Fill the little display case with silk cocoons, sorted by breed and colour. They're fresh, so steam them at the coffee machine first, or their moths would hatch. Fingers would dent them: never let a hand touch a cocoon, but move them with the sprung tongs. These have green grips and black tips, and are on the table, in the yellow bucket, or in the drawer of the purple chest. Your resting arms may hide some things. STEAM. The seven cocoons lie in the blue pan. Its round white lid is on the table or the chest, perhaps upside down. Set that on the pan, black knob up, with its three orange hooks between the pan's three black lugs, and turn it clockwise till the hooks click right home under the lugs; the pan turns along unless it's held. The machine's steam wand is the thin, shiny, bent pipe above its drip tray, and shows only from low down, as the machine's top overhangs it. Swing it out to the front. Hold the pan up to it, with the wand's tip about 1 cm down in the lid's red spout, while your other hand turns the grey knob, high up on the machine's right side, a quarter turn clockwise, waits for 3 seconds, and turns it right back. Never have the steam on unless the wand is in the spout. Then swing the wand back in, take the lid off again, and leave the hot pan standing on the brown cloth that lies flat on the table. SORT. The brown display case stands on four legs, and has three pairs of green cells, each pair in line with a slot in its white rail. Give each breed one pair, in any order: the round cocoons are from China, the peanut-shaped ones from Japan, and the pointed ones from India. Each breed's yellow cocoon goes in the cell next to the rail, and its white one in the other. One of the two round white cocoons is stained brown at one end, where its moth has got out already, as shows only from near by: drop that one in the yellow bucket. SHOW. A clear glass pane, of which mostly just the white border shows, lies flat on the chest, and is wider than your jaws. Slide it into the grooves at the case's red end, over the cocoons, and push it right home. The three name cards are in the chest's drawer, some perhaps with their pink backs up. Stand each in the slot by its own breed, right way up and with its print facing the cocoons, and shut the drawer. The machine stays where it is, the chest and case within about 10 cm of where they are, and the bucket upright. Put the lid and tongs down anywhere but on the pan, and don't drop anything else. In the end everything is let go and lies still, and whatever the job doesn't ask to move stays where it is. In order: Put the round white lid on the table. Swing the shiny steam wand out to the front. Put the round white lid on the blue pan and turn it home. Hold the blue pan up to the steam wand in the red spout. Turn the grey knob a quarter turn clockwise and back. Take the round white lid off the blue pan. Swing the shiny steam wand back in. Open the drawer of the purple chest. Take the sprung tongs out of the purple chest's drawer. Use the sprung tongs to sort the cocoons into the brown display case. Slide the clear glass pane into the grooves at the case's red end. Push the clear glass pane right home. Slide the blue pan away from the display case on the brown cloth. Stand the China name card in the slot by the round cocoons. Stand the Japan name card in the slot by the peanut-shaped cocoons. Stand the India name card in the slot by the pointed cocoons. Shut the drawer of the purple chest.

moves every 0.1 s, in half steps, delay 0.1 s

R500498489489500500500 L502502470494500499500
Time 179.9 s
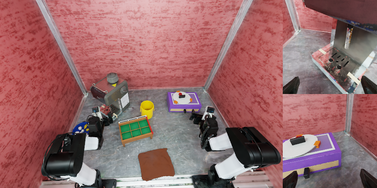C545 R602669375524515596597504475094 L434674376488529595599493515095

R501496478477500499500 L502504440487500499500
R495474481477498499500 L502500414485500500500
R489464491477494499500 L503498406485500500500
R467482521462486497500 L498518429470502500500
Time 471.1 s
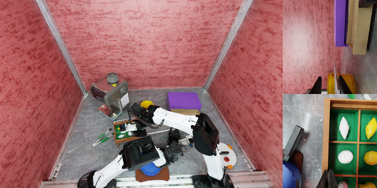C545 R489677336457590494474494596000 L553676353521497598498600503024

R529516493496502485500
R530516491496502485500
R529516493496502485500
R530516491496502485500
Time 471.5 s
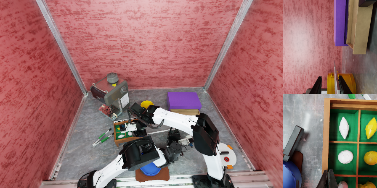C545 R489677336457590494474494596000 L553676353521497598498600503024

R529516493496502485500
R530518491496502485500
R529516493496502485500
R529516493496502485500 L493504501498494499488
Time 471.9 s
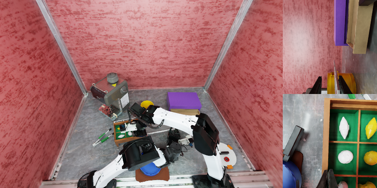C545 R489677336457590494474494596000 L553676353520497598498600503024

R529516493496502485500 L484508502496488500488
R530516491496502485500 L480512502494484499493
R530516491496502485500 L482512501493486501500
R529516493496502485500 L482510501496480500500
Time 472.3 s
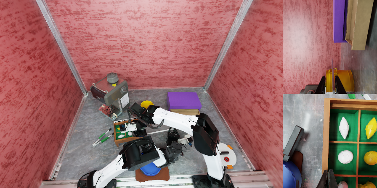C545 R489677336457590494474494596000 L550677353514500599498600501013

R529516493496502485500 L483506499498472499500
R529516493496502485500 L487500501499474497500
R529516493496502485500 L498504499499478497500
R530516491496502485500 L503512497500482500500
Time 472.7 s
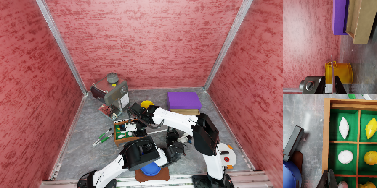C545 R489677336457590494474494596000 L548676354502500600500600500013

R530518491496502485500 L505514498499488502500
R529516493496502485500 L507514499498494504500
R529516493496502485500 L505508498
R530516491496502485500 L507506499
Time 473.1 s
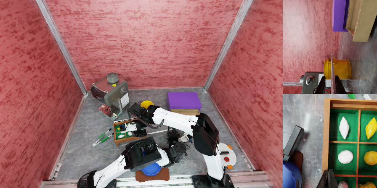C545 R489677336457590494474494596000 L547678354497500600500600500013

R529516493496502485500 L507504499
R529516493496502485500 L507504499
R529516493496502485500 L507504499
R529516493496502485500 L507506499
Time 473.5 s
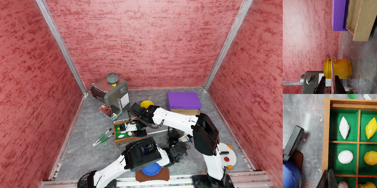C545 R489677336457590494474494596000 L547678354496500600500600500013

R529516493496502485500 L507504499
R530516491496502485500 L505502498
R529516493496502485500 L504500500
R529516493496502485500
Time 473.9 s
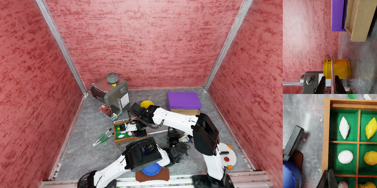C545 R489677336457590494474494596000 L548678354496500600499600500013

R530516491496502485500
R529516493496502485500
R530516491496502485500 L500502500500500500495
R530516491496502485500 L498504499500500500495
R529518493496502485500 L498506499500500500495
R529516493496502485500 L497506501500500500495
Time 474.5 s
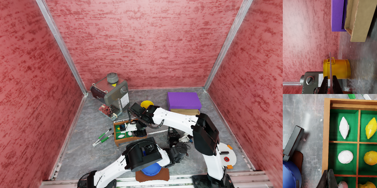C545 R489677336457590494474494596000 L548679354496500600499600500003

R529516493496502485500 L497504501
R529516493496502485500
R530516491496502485500
R529516493496502485500 L497502501501500498508
R530516491496502485500 L486500498
R530516491496502485500 L476498496502500496500
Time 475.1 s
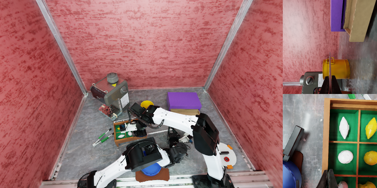C545 R489677336457590494474494596000 L548679354496500600499600500003

R530518491496502485500 L466500494
R529516493496502485500 L460494492
R529516493496502485500 L456484492501498492500
R530516491496502485500 L448482495502494490500
